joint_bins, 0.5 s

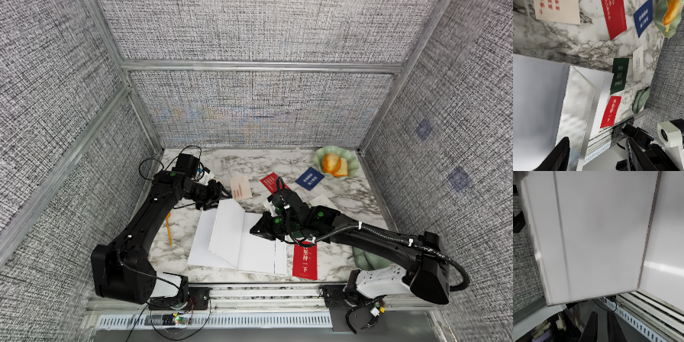R joints 57 77 59 -26 -20 71, 161 44 193, 10 75 -65, -5 -65 -76, 9. L joints -9 79 71 -59 38 -31, 275 152 209, 19 -66 -72, 16 -71 69, 50. Camera -141 52 868, 64 -2 -77, -2 -100 2

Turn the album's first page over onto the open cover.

98 133 133 98 114 80 40 185 140 92 136 169 196 89
